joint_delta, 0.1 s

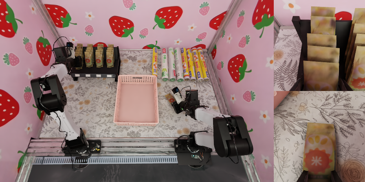R joints 6 71 16 2 -14 -19, 262 -239 16, 57 31 -77, 48 -88 0, 32. L joints 14 111 79 -6 12 10, 532 401 141, 80 -2 -60, -3 -100 -1, 52. Camera -167 -3 889, 51 1 -86, -1 -100 -1

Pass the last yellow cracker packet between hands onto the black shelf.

R498477509470500500498 L502484489494502501501
